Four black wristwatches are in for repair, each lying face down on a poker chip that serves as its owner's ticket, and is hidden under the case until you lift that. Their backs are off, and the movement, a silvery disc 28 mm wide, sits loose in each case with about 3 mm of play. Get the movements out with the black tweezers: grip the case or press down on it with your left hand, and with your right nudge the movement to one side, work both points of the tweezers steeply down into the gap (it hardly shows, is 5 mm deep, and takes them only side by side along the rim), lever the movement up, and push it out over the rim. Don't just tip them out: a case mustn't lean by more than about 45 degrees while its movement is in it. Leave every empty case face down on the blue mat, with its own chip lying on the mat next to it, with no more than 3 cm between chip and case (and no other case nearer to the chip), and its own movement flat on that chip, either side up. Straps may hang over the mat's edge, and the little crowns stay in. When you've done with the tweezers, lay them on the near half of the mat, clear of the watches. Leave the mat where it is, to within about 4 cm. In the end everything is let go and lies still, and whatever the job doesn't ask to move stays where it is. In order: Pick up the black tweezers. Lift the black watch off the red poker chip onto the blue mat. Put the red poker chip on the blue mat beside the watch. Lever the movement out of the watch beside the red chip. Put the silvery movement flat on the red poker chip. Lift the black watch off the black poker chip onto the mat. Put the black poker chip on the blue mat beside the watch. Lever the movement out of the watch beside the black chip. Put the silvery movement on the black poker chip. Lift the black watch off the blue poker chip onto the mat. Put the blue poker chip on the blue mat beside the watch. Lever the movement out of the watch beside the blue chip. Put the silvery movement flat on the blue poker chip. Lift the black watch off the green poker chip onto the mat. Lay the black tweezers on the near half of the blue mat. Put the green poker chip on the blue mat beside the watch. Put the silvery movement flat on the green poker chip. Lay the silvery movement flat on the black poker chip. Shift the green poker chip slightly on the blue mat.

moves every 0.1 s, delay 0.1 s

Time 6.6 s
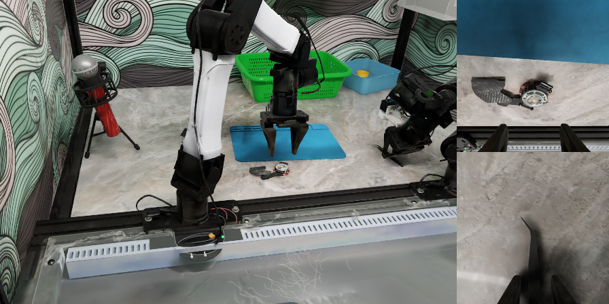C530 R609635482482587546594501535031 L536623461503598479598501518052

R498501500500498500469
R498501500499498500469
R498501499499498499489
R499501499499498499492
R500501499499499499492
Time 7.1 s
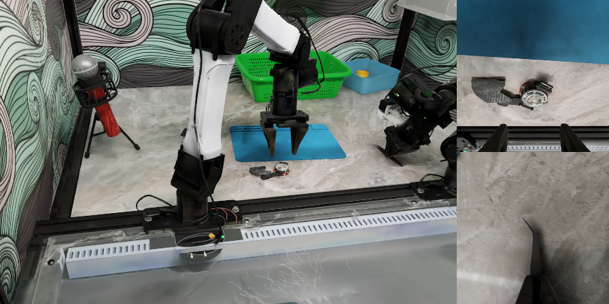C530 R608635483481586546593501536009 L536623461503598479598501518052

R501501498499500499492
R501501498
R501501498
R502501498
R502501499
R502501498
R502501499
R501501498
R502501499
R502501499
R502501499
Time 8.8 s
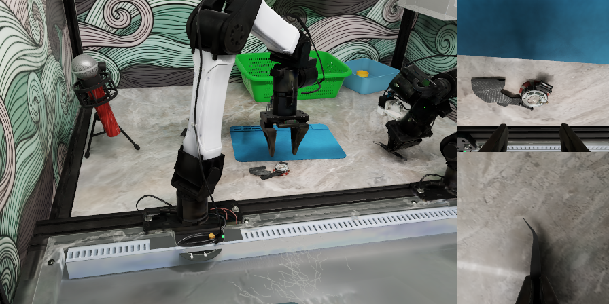C530 R611633486483592535590500543009 L536623461503598479598501518052

R459481562510454509492
R459480561512454509492
R466485548513462508492
R472490538512469508492
R480496525511480507492
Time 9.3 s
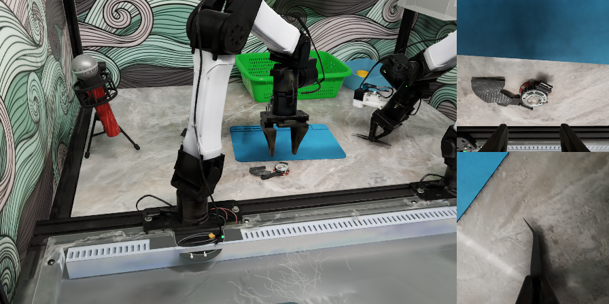C530 R602634503466591522564506577009 L536623461503598479598501518052

R486499518510487506492
R490500514509492505492
R493503511507495504492
R495502508506497503492
R497502505504498502492
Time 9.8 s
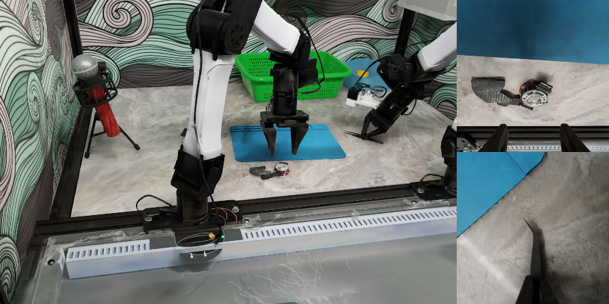C530 R599635507460589524556503583009 L536623461503598479598501518052

R498502503503498501492
R499502502
R499502502502499501514
R499502502502499501511
R499502501502499501509
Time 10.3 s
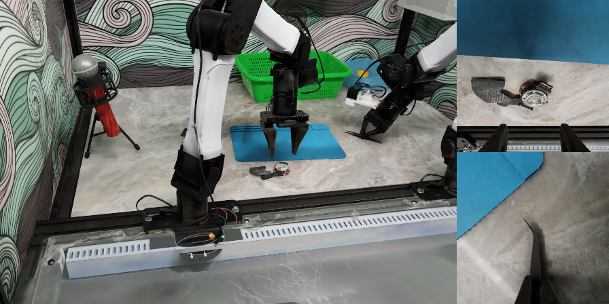C530 R598635508459588524555502584020 L536623461503598479598501518052

R500502500
R501502500
R501502499
R502496498
R502490498
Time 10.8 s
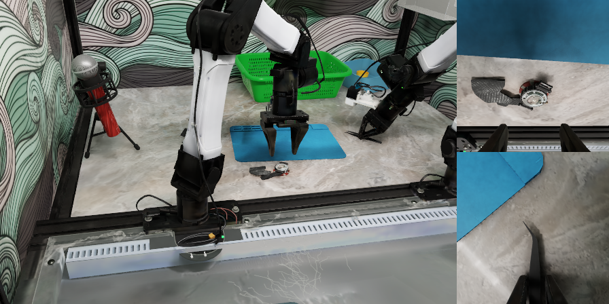C530 R598635508458587526554501584019 L536623461503598479598501518052

R503487497503500506511
R504483497507500511511
R505480498514500520506
R501475501520498527500
R497472505523497528500
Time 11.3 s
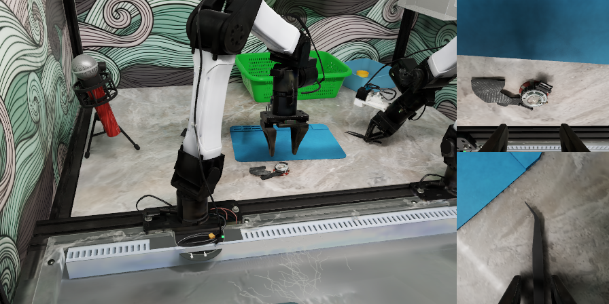C530 R603634503450581531558505581030 L536623461503598479598501518052

R493470508524496527500
R489470512520495520500
R489471514517495513500
R490473516514495508500
R493478513511496505500
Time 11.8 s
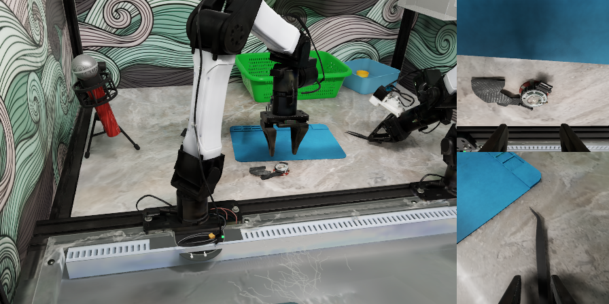C530 R602632503435564540556506582030 L536623461503598479598501518052

R495481510509497504500
R496483510508498503500
R497485509507499503500
R498489507505499502500
R499493505503500501500
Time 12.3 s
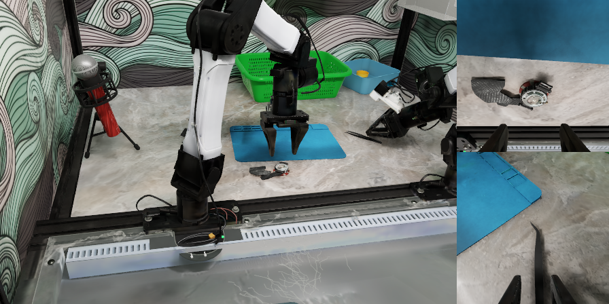C530 R601628505432559542554503584030 L536623461503598479598501518052

R500496504
R500498503
hold
hold
hold
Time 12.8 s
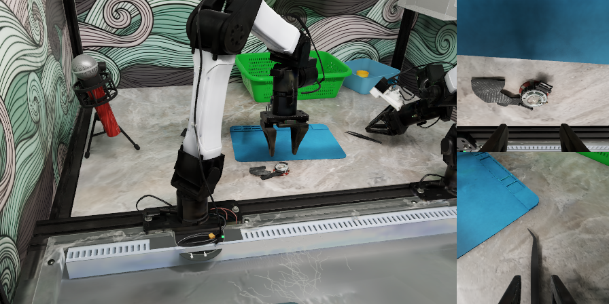C530 R601627506431558543554501584030 L536623461503598479598501518052

hold
R500509499 L501510499500499500500
R500516499 L501519498500497501500
R500521498 L501526498500497501500
R501524496 L500530497499497501500
R501519496 L500525498
R501514497 L501519499
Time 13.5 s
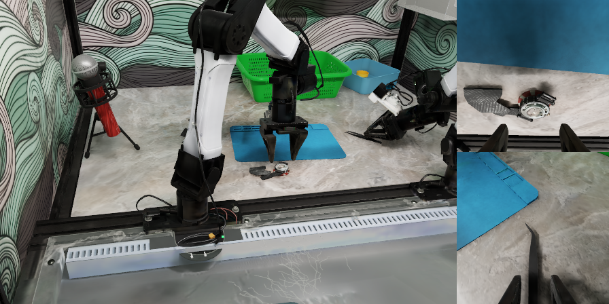C530 R601632506431558543554502584030 L536629461503598479598502521052

R501512496 L501515499
R501513495 L500514498
R501512494 L499513497
R501510493 L498511496
R501508493 L498510496
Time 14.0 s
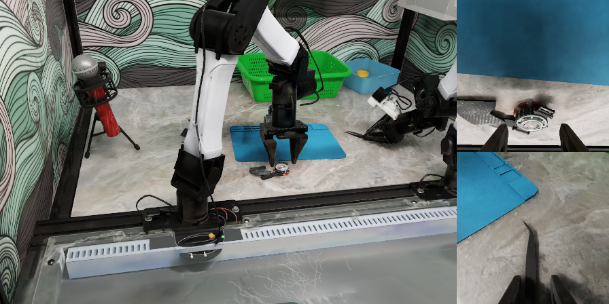C530 R601633507431557544554500584030 L537631462504598481598500522052

R501509492497501499500 L498509495
R501509491496501499470 L497509495
R502510491496501499470 L498507496
R502509493496502499489 L499504497
R502508493496502499493
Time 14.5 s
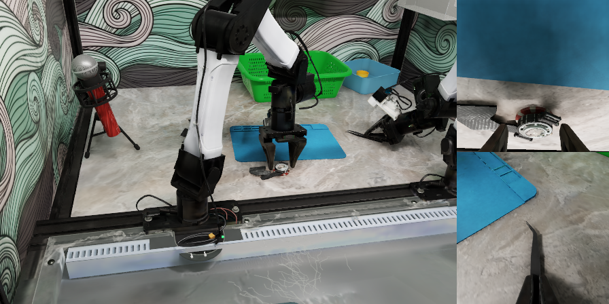C530 R601633507431556545554498584008 L536633461503598479598502522052

R502508494495502499493
R502508494495501499493
R502508494495501499493
R501508494495501499493
R501508494496500499493
R501507494496500499493
R501508493496500499493
R501508493496500499493
R501508493496500499493
R501507493495500499493
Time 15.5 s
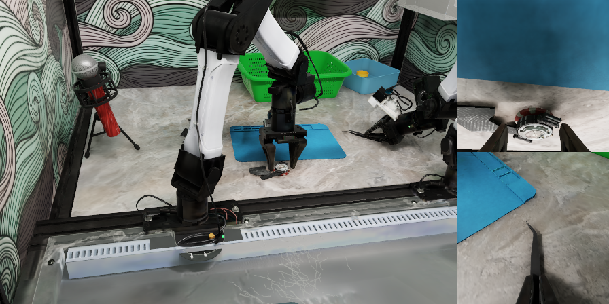C530 R601633507431556546555498584008 L536633461503598479598502521052

R501507493495500499493 L500500500500500500495
R501507494496500499493 L500500500500500500495
R501507494496500499493 L500500500500500500492
R501507494496500499493 L500500500500500500492
R501507494496500499493 L500500500500500500492
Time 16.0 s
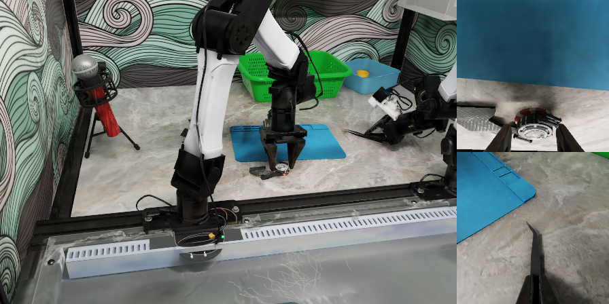C530 R601633507431556546555498584008 L536633461503598479598502521041

R501507494496500499493 L500500500500500500492
R501507494496500499493 L500500500500500500492
R501507494496500499493 L500500500500500500492
R501506494496500499493 L500500500500500500495
R501507494496500499493 L500500500500500500495
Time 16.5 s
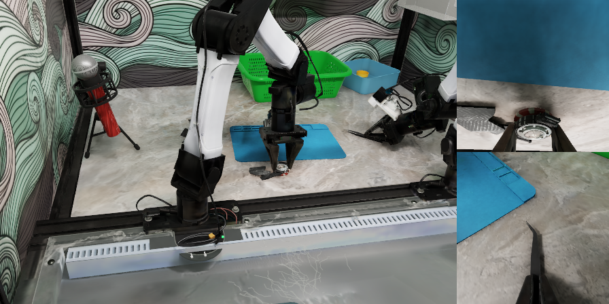C530 R601633507431556546555498584008 L536633461503598479598502521036

R501507494496500499493 L500500500500500500506
R501507494496500499493
R501506494496500499493
R501507494496500499493
R501507494496500499493
R501506494496500499493
R501506494496500499493
R501507494496500499493
R501506494496500499493 L500497500
R501506494496500499493 L500495500
R500496494497500498493 L500488500
R500485493498499496493 L500482500
R496478491504497488493 L502471503
R491472493512494480493 L504461506501498499500
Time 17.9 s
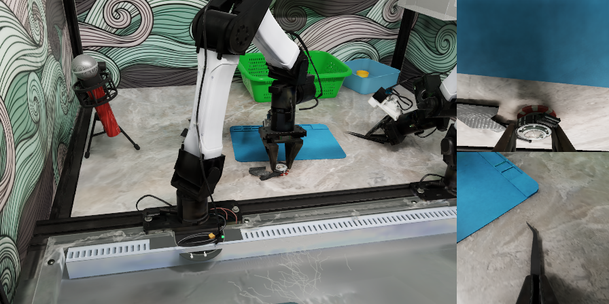C530 R601633503434561544555499583008 L535632460501597477598503521036

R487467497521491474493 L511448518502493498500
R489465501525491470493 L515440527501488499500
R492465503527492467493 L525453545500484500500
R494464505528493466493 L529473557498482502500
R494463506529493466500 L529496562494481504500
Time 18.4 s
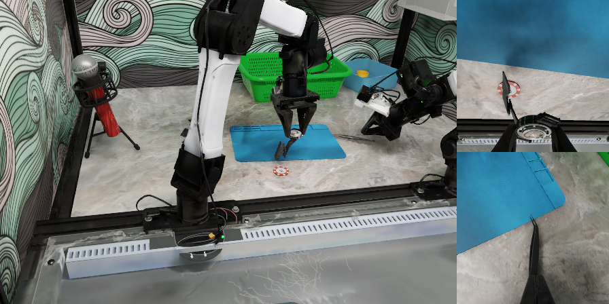C530 R594625497450572548532463587000 L547613476509598485594496533036

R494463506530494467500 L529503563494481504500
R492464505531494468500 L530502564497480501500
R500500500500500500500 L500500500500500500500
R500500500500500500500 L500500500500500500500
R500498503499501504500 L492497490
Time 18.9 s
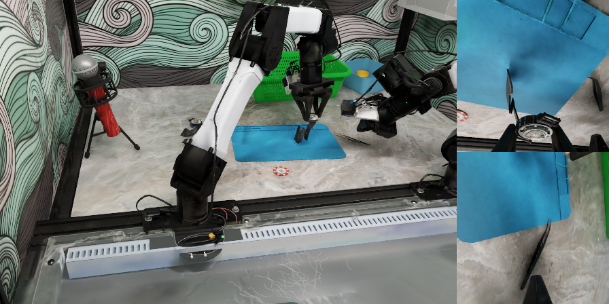C530 R595625494470578555511445583000 L553619489506597478589505546036

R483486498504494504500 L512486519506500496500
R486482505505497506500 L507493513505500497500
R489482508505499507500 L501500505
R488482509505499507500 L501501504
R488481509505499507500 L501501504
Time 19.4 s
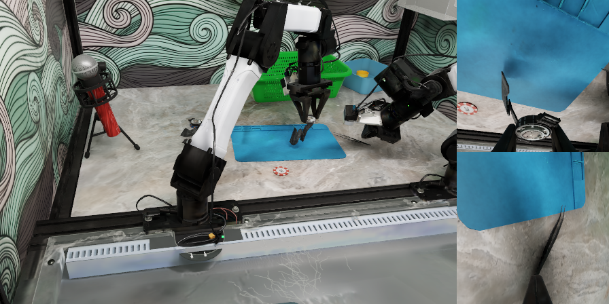C530 R593626491469579552505446584000 L557616493510598484589498546036

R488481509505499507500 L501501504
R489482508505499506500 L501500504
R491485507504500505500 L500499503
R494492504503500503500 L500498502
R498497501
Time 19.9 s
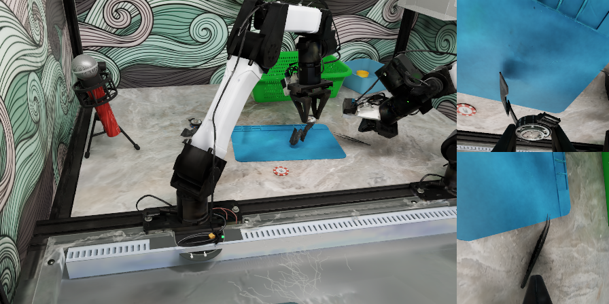C530 R591621493465575556508443582000 L557616493510598484589498546036

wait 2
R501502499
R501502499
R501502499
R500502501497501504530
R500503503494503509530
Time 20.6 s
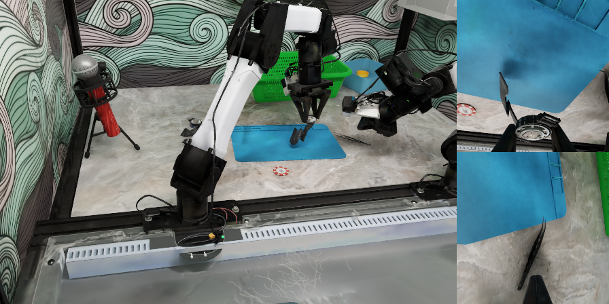C530 R590621494464574556509442581010 L557616494510598484589498546036

R499503506490505518520
R497504508486507525500
R494506507483508531500
R490506505481507535500
R487504504480507537500
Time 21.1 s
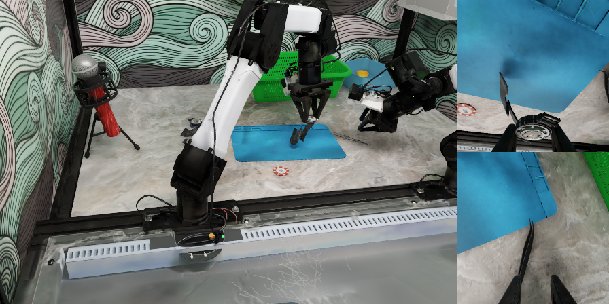C530 R592622499452570553534460585030 L557616494510598484589498546036

R486501505481506539500
R485498504483505536500
R486497503486504533500
R487494500491501523500
R490494498495500515500
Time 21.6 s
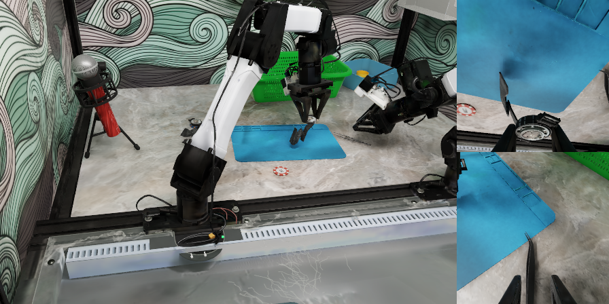C530 R590623503433557546553495584030 L557616494510598484589498546036

R493495497498499508500
R496500496498499505500
R498503495497499503500
R499505494497499502500
R500506494497499501500
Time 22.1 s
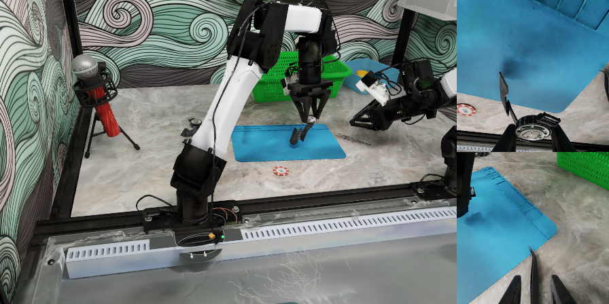C530 R588621503428552546553498585030 L557616494510598484589498546036

R501505496
R501503499
hold
hold
hold
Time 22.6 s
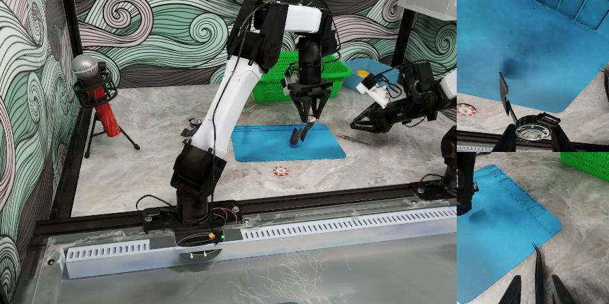C530 R588622502428553544553501585030 L557616494510598484589498546036

hold
R504508500499501497500
R508517499497501495500
R511525499497501494500
R511528499498501493500
R507523500500500495500
R503515502503499497500
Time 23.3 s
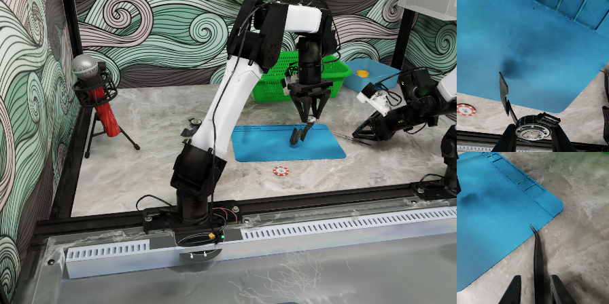C530 R591631500431560541554505584030 L557616494510598484589498546036

R501509505505500498500
R501505506505500499500
R500504506505500499500
R501505505504500499500
R501505502503500498500
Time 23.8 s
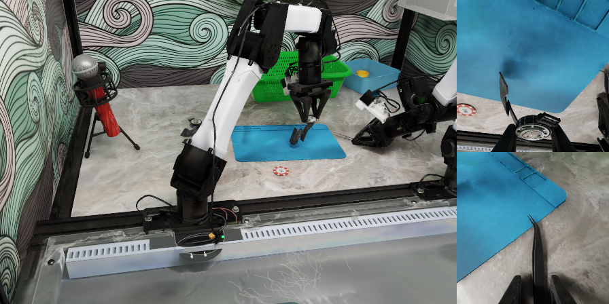C530 R591634501431558542554503584030 L557616494510598484589498546036

R502505500
R503505499
R503505499
R503505499500500497471
R503505499500500497471
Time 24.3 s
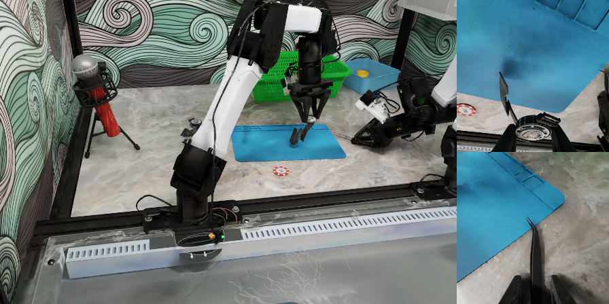C530 R591634502431557543554501584012 L557616494510598484589498546036

R502505499500500498488
R502504498499500498491
R502504498499500498491
R502504497498501498491
R502504497
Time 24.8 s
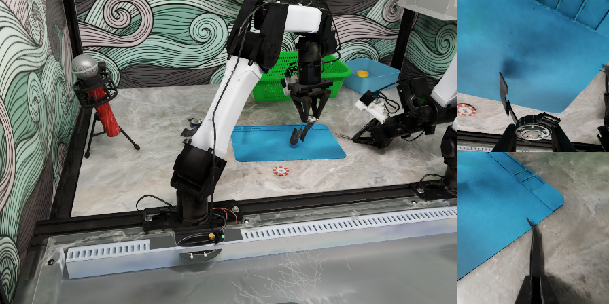C530 R591634502431557544553500585010 L557616494510598484589498546036

R502504497
R503504498
R502504498
R502504498
R502504498
R502504498
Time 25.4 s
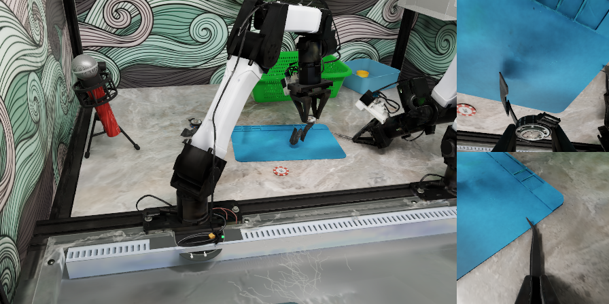C530 R591634502431558544553500585010 L557616494510598484589498546036

R502503499
R501503499
R501503499
R501503499
R501503499499500500514
R502503499499500500513
R501503498499500500511
R499503495
R499503495
R499503496
R499503495
R499503495
R499503495498499500479
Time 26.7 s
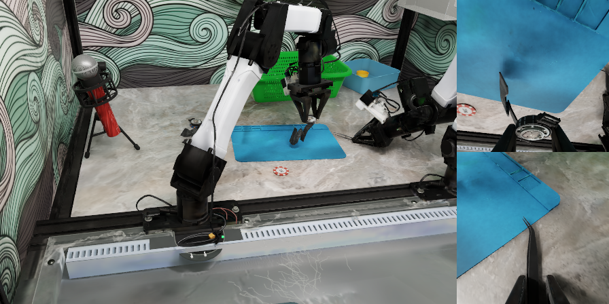C530 R592634503432558545554498584021 L557616494510598484589498546036

R499503495498499500479
R500502497498499500491
R501502498499500500491
R500503498499500500491
R500503497
R500502498
R501502498
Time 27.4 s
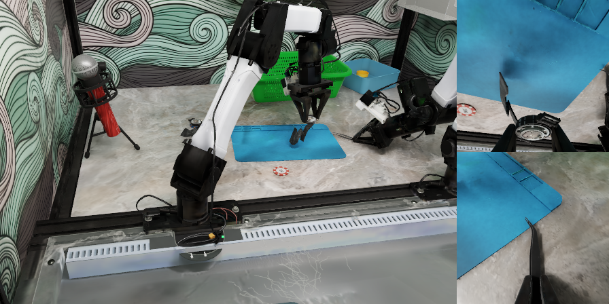C530 R592634502431557545554499584010 L557616494510598484589498546036

R500502498
R501503498
R501503498
R501502498
R500502497
R501497498
R501491498499500499491
R507491500505500496491
R511491505511499493491
R514491510517498491492
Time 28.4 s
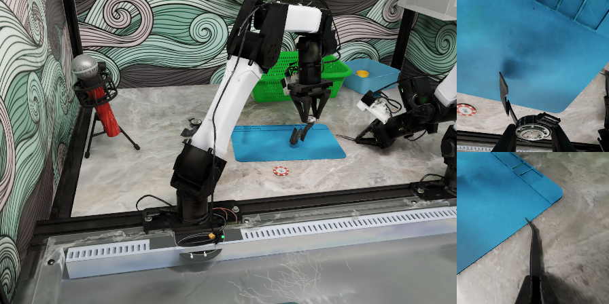C530 R594634501434561545554498584009 L557616494510598484589498546036

R517491513521498489492
R514494512519498491492
R510496512516499493492
R506496511512500495492
R505497509508501496492
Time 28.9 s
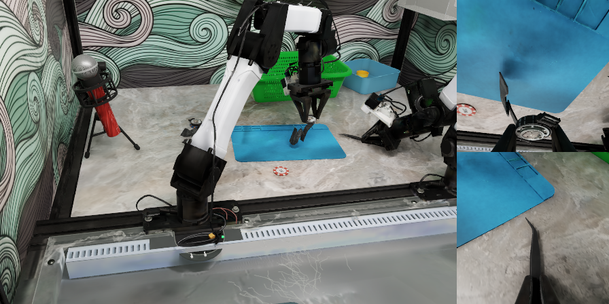C530 R597634502437558552551480584009 L557616494510598484589498546036

R504496508506501497514
R504497507505502498514
R504497506504502498511
R501498503
R501499502
